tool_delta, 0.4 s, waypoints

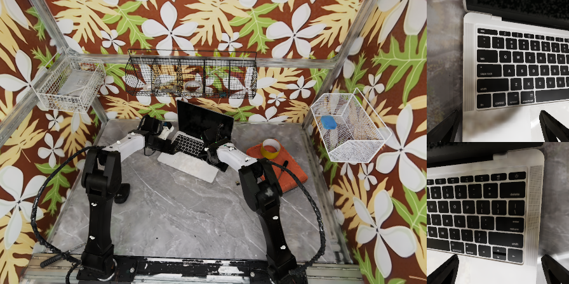R 4 858 547, -7 93 36, 88 23 -41, 94. L -213 858 628, 41 83 37, 87 -25 -42, 93. Camera 888, 0 79 61, 100 0 0

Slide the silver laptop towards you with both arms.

R500500500500500500499 L494500503501499500501
